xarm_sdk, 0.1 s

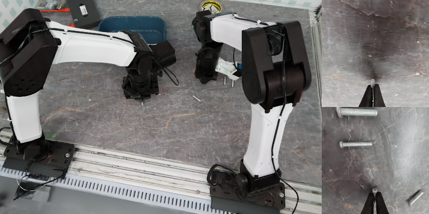R 333 -149 21, -5 -3 -100, -100 -2 5, 3. L 224 42 24, -3 4 -100, 30 -95 -5, 4. Camera -112 -89 728, 41 8 -91, 18 -98 -1
right.set_servo_cartesian([333.3, -149.5, 21.1, 177.0, -1.5, -88.7])
right.set_gripper_position(24)
left.set_servo_cartesian([223.6, 42.4, 24.1, -177.4, 1.2, 17.4])
left.set_gripper_position(36)

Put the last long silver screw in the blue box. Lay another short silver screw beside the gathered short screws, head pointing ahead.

right.set_servo_cartesian([340.2, -146.2, 41.9, 178.9, -0.6, -88.7])
right.set_gripper_position(0)
left.set_servo_cartesian([226.2, 39.1, 41.3, -179.4, 0.5, 17.4])
left.set_gripper_position(0)
